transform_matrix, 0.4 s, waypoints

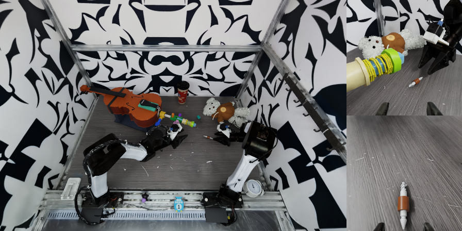R 355 -324 43, 31 81 -50, 94 -35 1, 34. L 310 -108 156, 50 -86 -12, -87 -50 -1, 35. Camera -137 -39 897, 61 -1 -79, 0 -100 1
right matrix: 0.165 0.937 0.307 0.355 0.476 -0.348 0.807 -0.324 0.864 0.013 -0.504 0.043; gripper: 0.034
left matrix: 0.046 -0.867 0.497 0.310 -0.107 -0.499 -0.860 -0.108 0.993 -0.013 -0.116 0.156; gripper: 0.035

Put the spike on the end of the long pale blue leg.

right matrix: 0.170 0.938 0.302 0.367 0.472 -0.347 0.811 -0.292 0.865 0.004 -0.502 0.011
left matrix: 0.048 -0.867 0.496 0.310 -0.109 -0.499 -0.860 -0.108 0.993 -0.013 -0.118 0.156
